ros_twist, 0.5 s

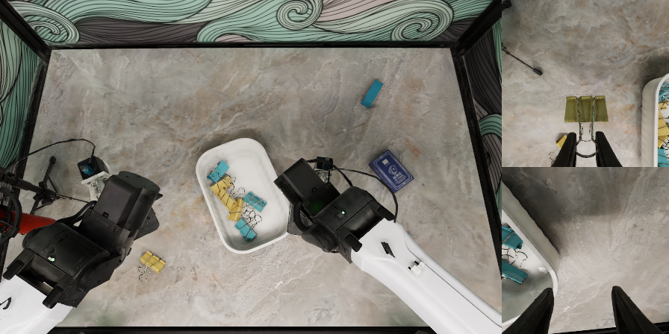R 265 -122 103, 18 -3 -98, -15 -99 0, 52. L 273 220 159, 45 17 -88, 43 -90 5, 20. Camera 166 -4 753, 30 1 -95, 0 -100 -1

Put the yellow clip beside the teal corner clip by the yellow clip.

right_twist: {linear: {x: 0.029, y: 0.098, z: -0.006}, angular: {x: 0.01, y: -0.06, z: -0.24}}
right_gripper: {position: 0.052}
left_twist: {linear: {x: -0.050, y: 0.087, z: -0.058}, angular: {x: 0.07, y: -0.01, z: -0.06}}
left_gripper: {position: 0.000}
